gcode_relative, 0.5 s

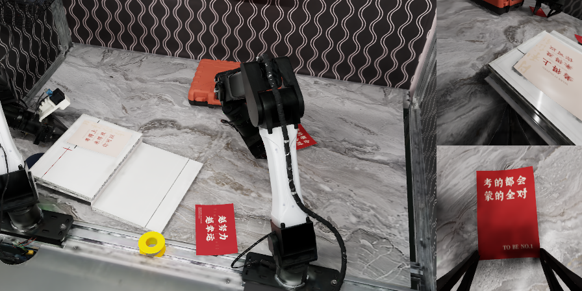R 390 -182 14, 28 -42 -86, -83 -56 1, 91. L 293 344 24, 33 -75 -57, -84 -51 20, 0. Camera -569 -286 938, 70 17 -70, 23 -97 0

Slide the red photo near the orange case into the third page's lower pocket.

T1 G91 G1 X-1.3 Y0.6 Z28.5 A-1.6 B-1.0 C0.3 S89.1
